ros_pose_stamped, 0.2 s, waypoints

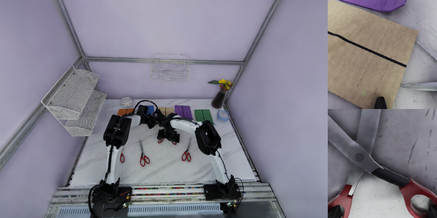R 315 -15 15, -1 -3 -100, -23 -97 3, 94. L 470 57 16, 28 -70 -65, -93 -38 1, 0. Camera -146 67 867, 67 -5 -74, -4 -100 4
right_pose: {position: {x: 0.3150, y: -0.0152, z: 0.0154}, orientation: {x: 0.993, y: -0.113, z: -0.003, w: 0.014}}
right_gripper: {position: 0.0944}
left_pose: {position: {x: 0.4704, y: 0.0570, z: 0.0161}, orientation: {x: 0.755, y: -0.506, z: 0.344, w: 0.236}}
left_gripper: {position: 0.0000}

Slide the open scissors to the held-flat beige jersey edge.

right_pose: {position: {x: 0.3137, y: -0.0146, z: 0.0266}, orientation: {x: 0.994, y: -0.112, z: -0.010, w: 0.012}}
left_pose: {position: {x: 0.4728, y: 0.0570, z: 0.0273}, orientation: {x: 0.757, y: -0.505, z: 0.341, w: 0.237}}
